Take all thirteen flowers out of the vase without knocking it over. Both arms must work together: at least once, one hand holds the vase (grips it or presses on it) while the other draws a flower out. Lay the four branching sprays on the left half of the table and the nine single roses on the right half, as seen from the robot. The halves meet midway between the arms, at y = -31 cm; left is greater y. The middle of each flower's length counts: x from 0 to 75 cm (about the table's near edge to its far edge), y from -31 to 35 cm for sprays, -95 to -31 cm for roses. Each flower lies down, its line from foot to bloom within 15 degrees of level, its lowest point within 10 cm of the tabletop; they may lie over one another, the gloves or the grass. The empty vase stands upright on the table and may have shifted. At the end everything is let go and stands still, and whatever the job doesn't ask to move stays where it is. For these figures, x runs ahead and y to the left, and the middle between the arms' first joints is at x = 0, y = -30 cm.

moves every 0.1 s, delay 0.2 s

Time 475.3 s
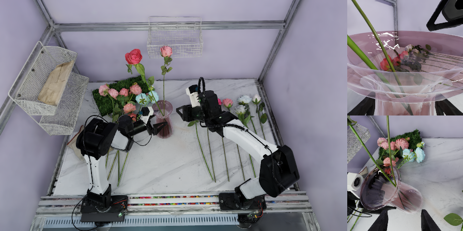C555 R507688393434549557575543550040 L486710396590499543543500410074

R483495506507496506500 L500502500
R486496506506497505500
R488496505505497504500 L500502500
R490496503504498503500 L500502500
R491496503504498502500 L500502500
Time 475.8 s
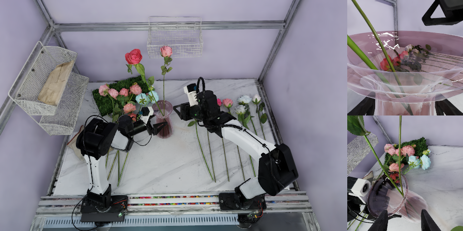C555 R503686394431544557572544554040 L486710396590499543543500410074

R492496503504498502500 L500502500
R493496503504498502500 L500502499
R494497503503499502500 L500502499
R496497502 L500502500
R498498501 L500502500
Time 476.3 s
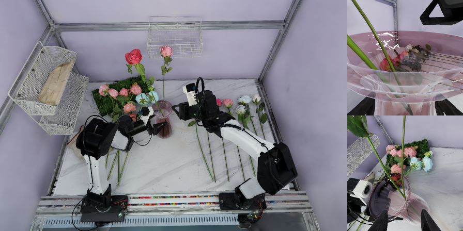C555 R502686394429541557571544555040 L486710396590499543543500410074

L500502500
L500502499
R500502499 L500502500
R500503499
R500502499 L500502500
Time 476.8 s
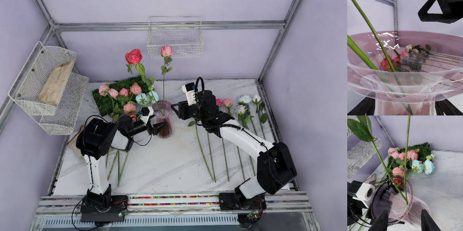C555 R501685394429540558570544557040 L486710396590499543543500410074

R501502500 L500502500
L500502499
hold
R497494511 L500502499
R494487521500501502500 L500502500
R487482533500502503500 L500502500
R483477538501502505500 L500502500
R483478536501502505500
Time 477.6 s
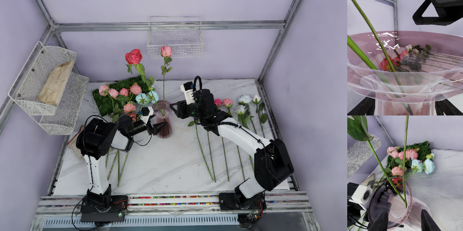C555 R497684400428540557570544556040 L486710396590499543543500410074

R480488533500502504500 L500502500
R476496531500501503500 L500502500
R480498525
R481498522 L500502499
R480495519503501502500 L500502499
